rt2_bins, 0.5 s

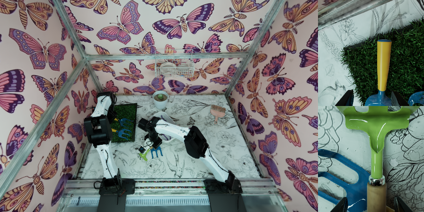R 239 106 38, -13 8 -99, 66 75 -3, 53. L 366 415 117, -20 28 -94, 92 -28 -28, 43. Camera -121 56 905, 63 1 -77, -1 -100 -1

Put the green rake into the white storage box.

0 128 128 127 128 128 128 98 128 128 128 128 128 128 130
